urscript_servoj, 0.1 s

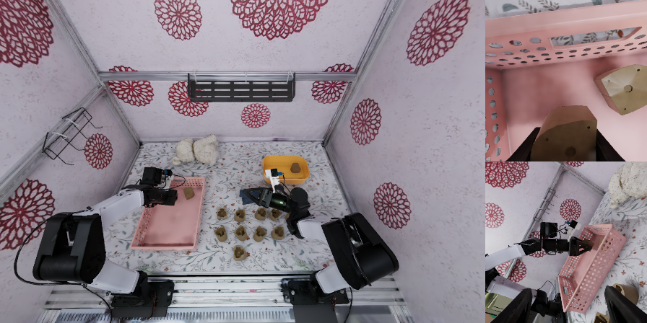R joints 18 92 26 70 -52 65, 299 -66 197, 33 94 4, 48 -14 -87, 72. L joints -2 93 52 -25 2 4, 358 287 52, 43 -5 -90, -13 -99 0, 44. Camera -52 -41 799, 64 -1 -77, -1 -100 0
servoj([0.3092, 1.6038, 0.4510, 1.2194, -0.9123, 1.1264]) # right
rq_move(46) # right
servoj([-0.0311, 1.6242, 0.9076, -0.4279, 0.0384, 0.0784]) # left
rq_move(128) # left

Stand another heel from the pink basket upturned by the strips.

rq_move(44) # right
servoj([-0.0126, 1.5827, 1.0759, -0.6977, 0.1220, 0.0266]) # left
rq_move(167) # left
